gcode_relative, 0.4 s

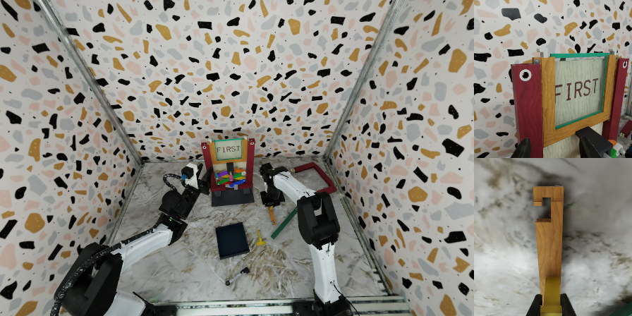R 407 -184 38, 0 -3 -100, 9 -100 3, 15. L 426 96 312, 88 -42 21, -43 -90 2, 40. Camera -43 -27 865, 68 0 -73, -2 -100 -2

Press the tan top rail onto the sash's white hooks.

T1 G91 G1 X0.3 Y-1.1 Z-0.2 A-0.3 B0.0 C0.1 S0.0
